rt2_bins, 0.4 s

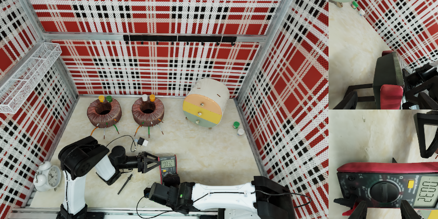R 152 -73 88, 64 13 -76, 74 14 65, 41. L 238 -13 104, 11 -99 -6, -65 -12 75, 74. Camera -117 -48 887, 66 1 -76, 2 -100 1

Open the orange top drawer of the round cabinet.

0 131 114 150 166 119 78 131 127 155 137 128 133 134 34
